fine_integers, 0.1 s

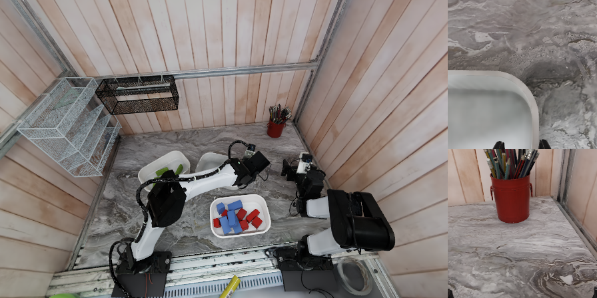R 371 -338 127, 98 -5 -18, -6 -100 -5, 95. L 358 -104 113, 68 -8 -73, -26 -95 -14, 24. Camera -88 -21 805, 63 1 -78, -1 -100 -3
37076,-33824,12696,24068,-1206,20106,9460,35774,-10385,11260,-28545,4675,-11375,2450

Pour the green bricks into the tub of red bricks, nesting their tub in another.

37076,-33831,12695,24068,-1211,20105,9460,38351,-2684,11557,-27834,1318,-10854,2462
